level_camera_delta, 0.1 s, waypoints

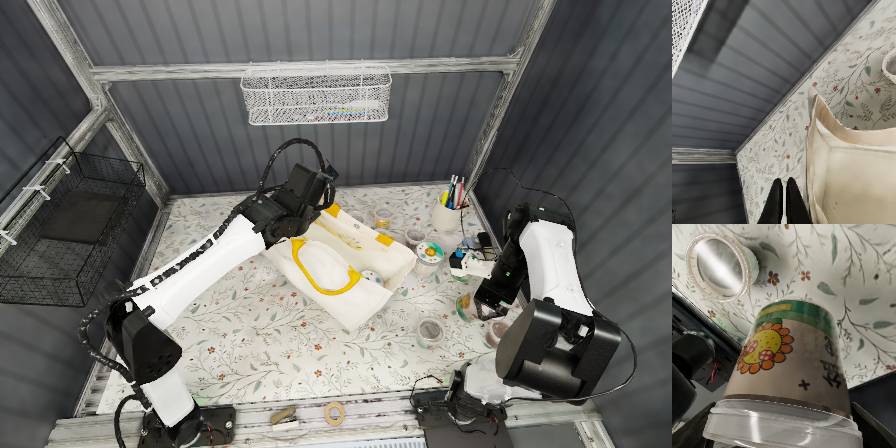R 345 654 314, -5 99 -16, 63 16 76, 83. L -103 519 520, -13 52 84, 65 68 -33, 6. Camera 825, -1 76 65, 100 1 0

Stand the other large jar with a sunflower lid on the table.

R518508538512482482494 L501500500500500500494
